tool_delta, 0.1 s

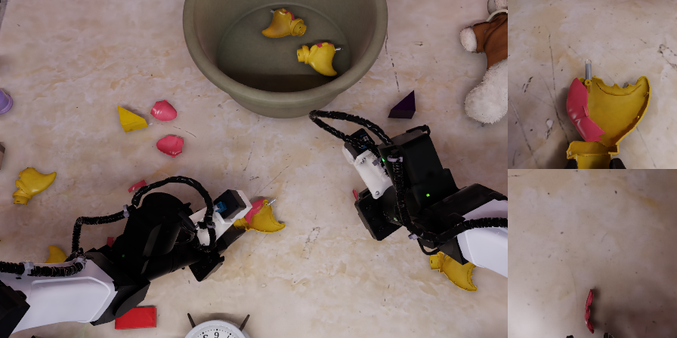R 148 807 287, -27 87 40, 83 0 55, 19. L -66 819 246, 65 62 45, 54 5 -84, 22. Camera 850, -4 92 39, 100 4 0

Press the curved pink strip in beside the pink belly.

R500500522501500499501 L505497501511489516495
